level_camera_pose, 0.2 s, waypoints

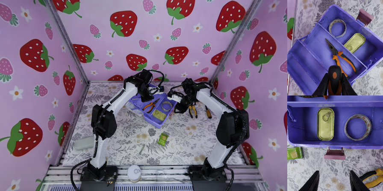R 222 734 481, -30 95 13, 54 6 84, 52. L 42 684 538, 38 88 28, 14 24 -96, 23. Camera 877, 0 78 63, 100 0 0
R555683370470595513554506584052 L510671384538588528514524404023

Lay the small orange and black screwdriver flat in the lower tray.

R554691355459588525551500586082 L525673407536574557549537421007
